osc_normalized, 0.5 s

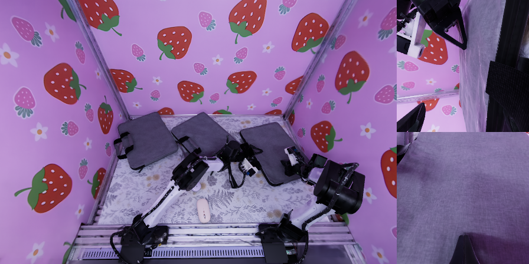R 341 -412 46, 75 27 -61, 35 -93 2, 0. L 368 -262 70, 15 -97 -20, -4 20 -98, 93. Camera -123 63 879, 64 0 -77, -1 -100 -1

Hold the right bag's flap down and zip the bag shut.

[0.000, 0.000, 0.000, 0.000, 0.000, 0.000, 1.00, -0.051, -0.013, 0.007, 0.000, 0.000, 0.000, -0.99]
